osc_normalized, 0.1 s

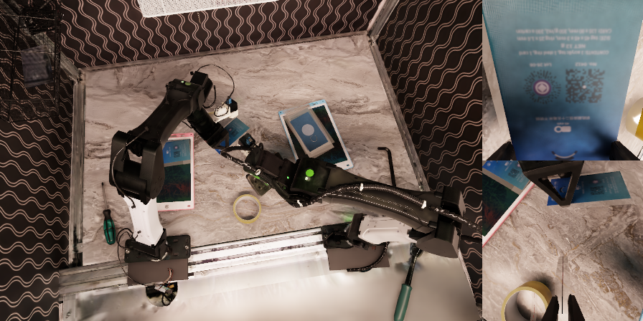R 187 -4 174, 41 36 -84, 59 -80 -5, 10. L 318 97 77, -24 -38 -90, -73 -53 42, 75. Camera -25 36 918, 31 -1 -95, -7 -100 -2

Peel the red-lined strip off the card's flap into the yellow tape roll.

[-0.082, 0.017, -0.003, -0.014, 0.010, 0.010, 0.91, 0.000, 0.000, 0.000, 0.000, 0.000, 0.000, -0.34]
